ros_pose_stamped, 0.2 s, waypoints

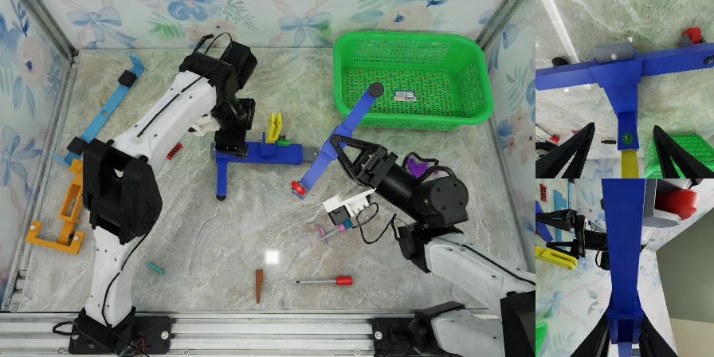R 304 -112 281, 55 81 21, -40 4 91, 30. L 412 62 101, 2 -21 -98, 99 -12 5, 77. Camera -2 0 844, 39 1 -92, 0 -100 -1
right_pose: {position: {x: 0.3040, y: -0.1115, z: 0.2812}, orientation: {x: 0.073, y: 0.624, z: 0.690, w: 0.360}}
right_gripper: {position: 0.0298}
left_pose: {position: {x: 0.4117, y: 0.0624, z: 0.1011}, orientation: {x: 0.747, y: 0.656, z: -0.063, w: 0.086}}
left_gripper: {position: 0.0772}

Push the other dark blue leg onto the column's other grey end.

right_pose: {position: {x: 0.3040, y: -0.1115, z: 0.2812}, orientation: {x: 0.074, y: 0.624, z: 0.690, w: 0.360}}
right_gripper: {position: 0.0000}
left_pose: {position: {x: 0.4108, y: 0.0688, z: 0.0943}, orientation: {x: 0.738, y: 0.669, z: -0.071, w: 0.059}}
left_gripper: {position: 0.0774}
